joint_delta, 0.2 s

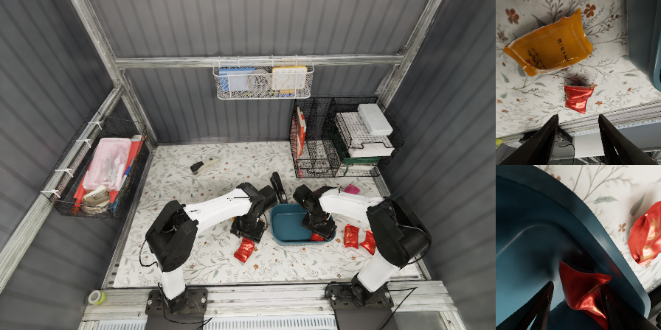R joints 29 97 53 -54 12 69, 223 -218 31, -3 -25 -97, -63 -75 21, 64. L joints -51 105 78 -70 2 -27, 185 64 87, -13 6 -99, -39 -92 0, 56. Camera -114 52 879, 63 0 -78, -2 -100 -2

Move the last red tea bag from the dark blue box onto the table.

R496502489511500488501 L495496532457497499501
